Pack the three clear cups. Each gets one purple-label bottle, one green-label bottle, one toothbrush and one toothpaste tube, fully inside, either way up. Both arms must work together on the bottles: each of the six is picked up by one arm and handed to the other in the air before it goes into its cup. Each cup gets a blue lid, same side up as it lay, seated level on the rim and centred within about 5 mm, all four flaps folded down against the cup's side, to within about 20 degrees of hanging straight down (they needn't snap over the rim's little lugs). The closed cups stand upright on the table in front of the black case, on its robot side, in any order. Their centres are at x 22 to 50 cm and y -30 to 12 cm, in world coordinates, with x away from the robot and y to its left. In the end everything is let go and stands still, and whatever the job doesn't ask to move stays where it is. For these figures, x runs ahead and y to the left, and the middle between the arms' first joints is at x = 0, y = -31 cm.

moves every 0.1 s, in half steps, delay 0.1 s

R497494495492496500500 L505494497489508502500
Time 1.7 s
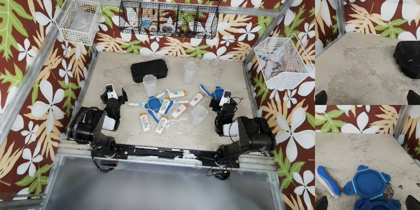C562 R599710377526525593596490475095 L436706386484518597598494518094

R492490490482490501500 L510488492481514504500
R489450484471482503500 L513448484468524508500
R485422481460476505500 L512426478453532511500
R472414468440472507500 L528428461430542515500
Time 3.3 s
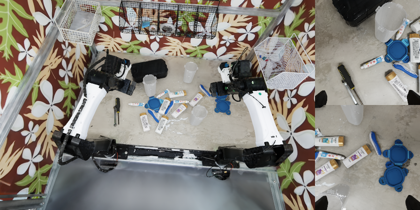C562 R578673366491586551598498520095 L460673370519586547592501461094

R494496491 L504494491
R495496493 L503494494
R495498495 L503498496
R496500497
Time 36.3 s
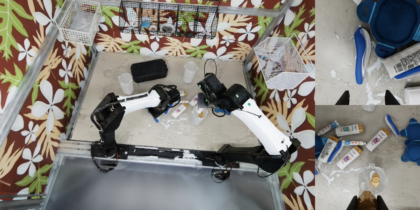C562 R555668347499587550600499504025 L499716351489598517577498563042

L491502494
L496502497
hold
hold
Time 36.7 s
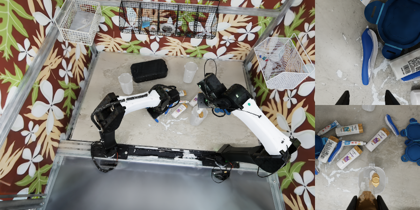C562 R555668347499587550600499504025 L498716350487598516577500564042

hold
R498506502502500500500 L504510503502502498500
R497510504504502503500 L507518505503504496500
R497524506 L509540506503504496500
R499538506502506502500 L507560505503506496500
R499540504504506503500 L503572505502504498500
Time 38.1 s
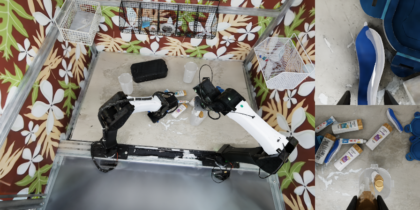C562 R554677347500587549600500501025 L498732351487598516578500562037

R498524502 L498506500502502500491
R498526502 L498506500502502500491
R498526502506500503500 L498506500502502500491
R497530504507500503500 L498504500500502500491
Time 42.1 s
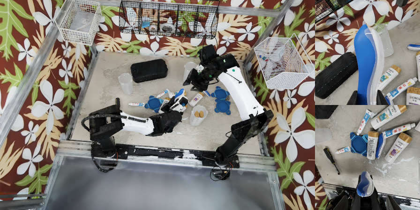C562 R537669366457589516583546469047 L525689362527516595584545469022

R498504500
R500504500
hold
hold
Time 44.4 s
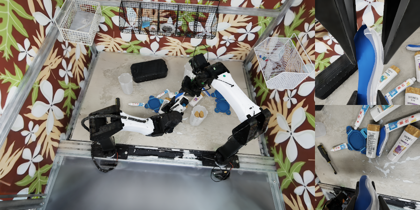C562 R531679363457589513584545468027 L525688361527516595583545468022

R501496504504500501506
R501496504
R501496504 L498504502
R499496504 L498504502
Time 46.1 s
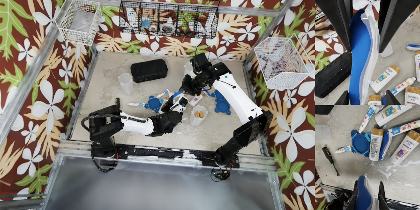C562 R531677364456588518583547471026 L524689361527516595584544469043

R503514493493498495500 L473504438499502524500
R522510490501494486500 L467522441498508551500
R540504485508490477500 L457544457500512575500
R575486470524482458500 L448574494501518602500
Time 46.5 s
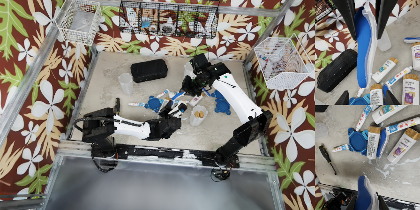C562 R533678363460590516586543472026 L521690353528521594577554465043

R607468453540474442500 L448592516501528618500
R628458439544468429500 L455596544500538626500
R635460434544466421500 L462590562500548626500
R607484452530472430500 L465590577494556623500
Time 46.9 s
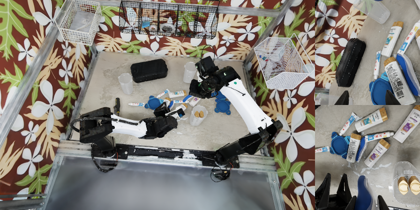C562 R545673357478593529596526489026 L512701358522533592540583461043

R582506467517482442500 L465596585487560622500
R548512485507490463500 L473596599468548594500
R526510493504496478500 L480590604452534568500
R515504497504498489500 L502562596437506531495
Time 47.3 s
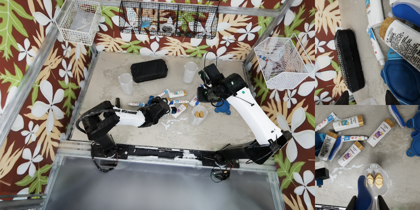C562 R556672352497593537600503501026 L500716378511555583486583446043

R511502496503500493500 L511546580426484504495
R509502496 L518536542416462484500
R509500496 L514534513408442472500
R507500495 L508532481401430463500
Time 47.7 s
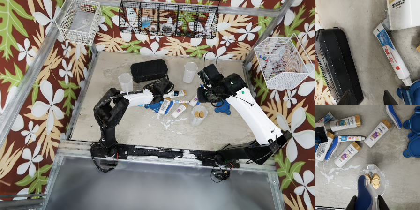C562 R556672352499593537600501501026 L505715396505576564504564423039

R507500495 L505528462398420458500
R505500497 L503526454403422455500
L507522452410424452500
L504524456430444464500
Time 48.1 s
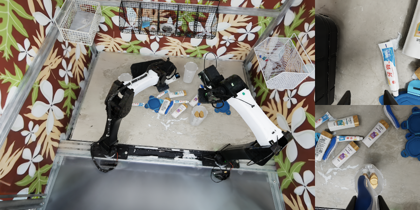C562 R557672351500592538600499501026 L507714399508592537544530415039

L506520467448462474500
L510518471466482485500
L511516476477494492500
L510516482484500497500
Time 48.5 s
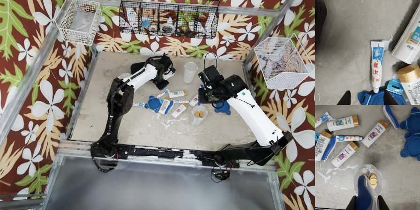C562 R557672351501592538600499501026 L507715396516597520565505424039

L507516485488504500500
L506514489490504500500
L506514491490506500500
L505512493492506500500
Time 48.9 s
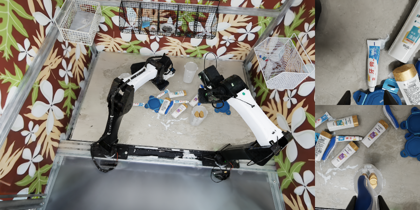C562 R557672351501592538600499501026 L508715395516597517565502424039

L502508492494504501500
L499504496
L500500498
hold
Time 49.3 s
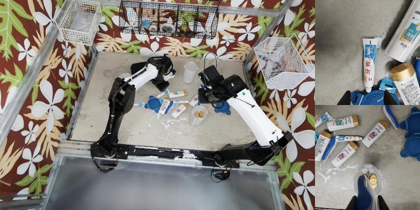C562 R557672351501592538600499501026 L508717394516598513564500424039

hold
hold
hold
hold
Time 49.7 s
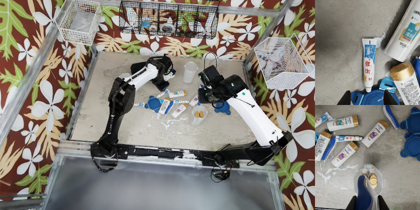C562 R557672351501592538600499501026 L508716394516598513564500423039

R500504502498500498500 L503508505502500498500
R500508502499500494500 L506514509505500497500
R498518502498500491500 L510536510
R498530502498500487500 L509560506
R499540504498502489500 L506578499
R498544508500502492500 L505580497
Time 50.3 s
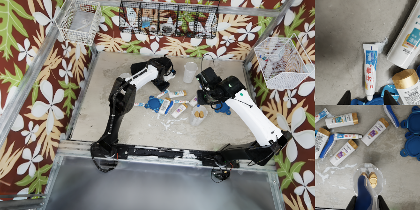C562 R557676350504593537600495503026 L509722395517597515564500423039

R500534512 L506562499
R499522516 L506546501502500498500
R498508520 L506530501
R499502524502502500500 L505524497
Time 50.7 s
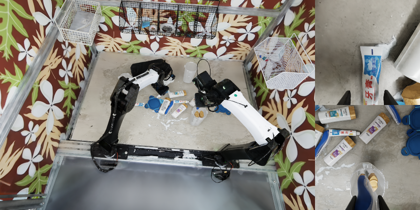C562 R556681351505593536600493503026 L509730396517597515564500423039

R501504525 L502520492500500502500
R502508523 L500516492
R498514520502502500500 L500514492498500502495
R499520516 L498512491498498502495
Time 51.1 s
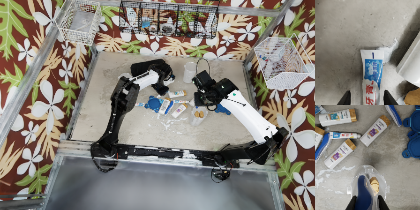C562 R556681353505593536600494503026 L509731396517597515564500423036

R499532514 L500512492500500502494
R498536512 L500510492500500502494
R498542510 L497510493500500502494
R497544507507502503500 L498506498500498502494
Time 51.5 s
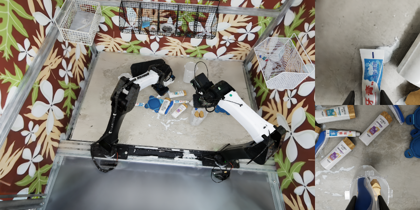C562 R556689352507594534600492503026 L509732395517598514564500423028

R497548506507502505500 L498502498500498502494
R497548504507502505500 L498502498500498502494
R499546506507502505500 L497494495498498502494
R499544506506502503500 L495486493498500502494
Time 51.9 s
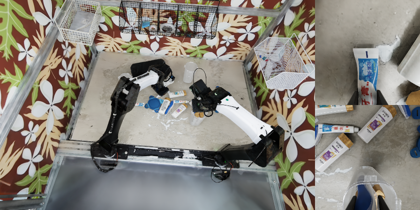C562 R557698351506594535600492503026 L509732395517598514564500423019

R497528507 L496462491496498501494
R497516507 L496440489496496501495
R499506506504502503514 L507412475487484493495
R499502504502502500507 L521392463482474486507
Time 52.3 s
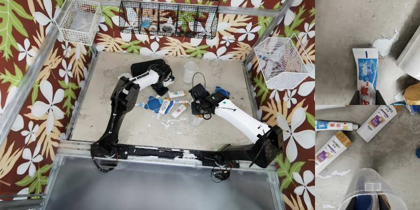C562 R557703351506593535600493503028 L508731394515598511565499424018

R502498502 L544376429465452473500
R502496500 L563364398450432464500
R502488498500502500500 L578356370435414459500
R505480497498502500500 L585354358423400457500
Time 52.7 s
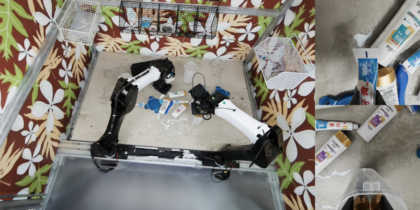C562 R557703351506593535600493503034 L514719386523597500580481442018

R507458497 L587358354414394461500
R506434501500502498500 L587360356407392466500
R498412498511494496500 L575374364407398474500
R496406489520488492500 L565388374408406482500
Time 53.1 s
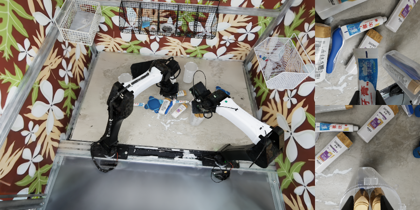C562 R556696352505593537600493503034 L529701363546586479589454505018

R485408462540464485500 L549408406427428488500
R475408448558446483500 L535422434447446490500
R457416437575430480505 L519442463469468492500
R444426442585424480505 L507456477483484493500
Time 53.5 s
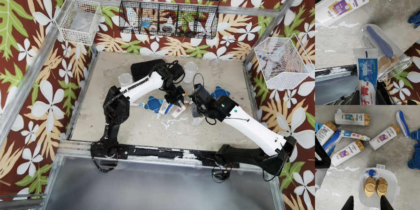C562 R550682341494580559595486529035 L535693351555578471580460545018

R430442472587436484505 L503460486493492493500
R423448497585452492500 L500462488497498493500
R437462518567474499500 L498464487498500491500
R452468525550488504500 L498464487500500492500
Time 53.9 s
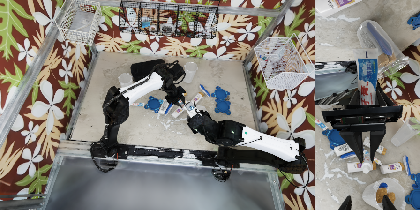C562 R539680334473555579577464552039 L535693351556577470578462549018

R471466523531498508500 L498466489500500492500
R484468519521502508500 L498476491
R491472513513502509500 L499492494
R494480509509502506500 L500504498
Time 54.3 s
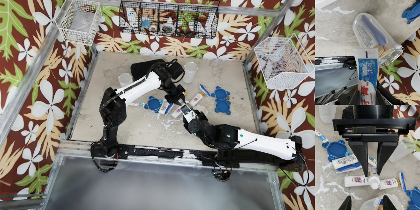C562 R535677337470546584577460550039 L535687350560575471577458549018

R497486506506502503500 L500508500
R499488506506502503500 L500508500
R499492504 L500508500
R499494504 L500508500
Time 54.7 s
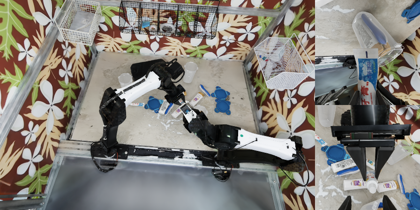C562 R535676337470544585578460549039 L535687350560575471577458549018

L500508500
L500508500
L500506500
L500506500
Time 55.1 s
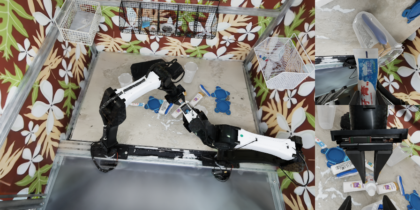C562 R535675337469543585578460548039 L535688350559575471577458549018

L500506502
R499508506496502497500 L500506502
R496514511493500497500 L500506502
R493526523491500494500 L500506502
R490534533491500496500 L500506502
R489534526492498498500 L500504502
R486532518494496499500
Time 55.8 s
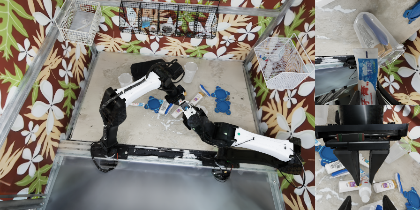C562 R536679342475546585579459545039 L535688350559575470577459549018

R486520508496494501495
R487510504496494501495
R487506502496494501494
R490506500496496501494
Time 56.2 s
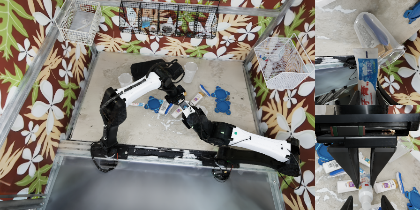C562 R536681343475546585578459546034 L535688350559575470577459549018

R490506498496496501494
R490506498496496499494
R490506498496496499494
R492504498498496500494
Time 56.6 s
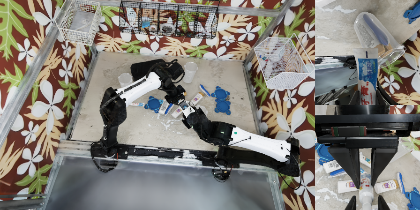C562 R536682343474547584578459547025 L535688350559575470577459549018

R494500499498498502494
R496498499500498502494
R496498499500498502494
R496498499500498502494 L504498503
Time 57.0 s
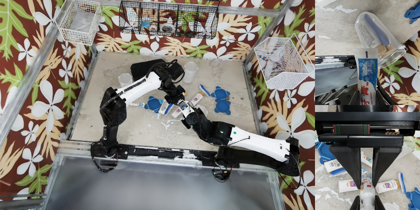C562 R535682344474548584578459547017 L535689349558575470577460549018

R496498499500498502494 L504498503
R496498499500498502494 L506496503
R496498499500498502495 L504498503
R496498499500498502495 L504498503
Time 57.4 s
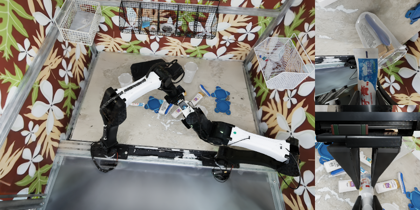C562 R536682344474548584578459547015 L535689349558575470577460549018

R496498499500498502507 L504498503
R496498499 L504498503
R496498499 L504498503502500498522
R496498497 L504500503502500498522
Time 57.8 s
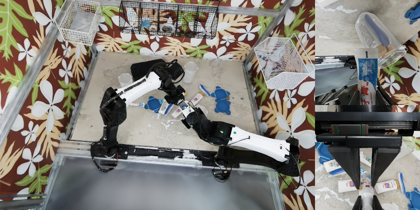C562 R535683344473548583577459548015 L535689350559575470577459549026

L500500500500502500513
R506496503 L495504495
R506496503 L487496495
R506496503 L478486498497502506500
R504500499 L465468503495502505500
